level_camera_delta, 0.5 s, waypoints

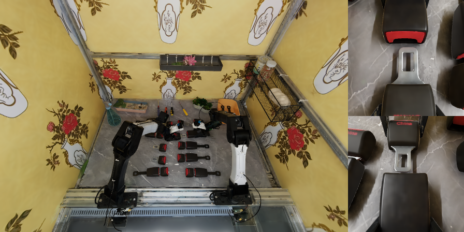R 166 881 550, -76 64 -11, -13 1 99, 48. L 25 881 527, 65 75 8, 14 -2 -99, 51. Camera 899, 1 78 63, 100 -1 0

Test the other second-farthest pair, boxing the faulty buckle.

R481497495499501501483 L505495502502501497479
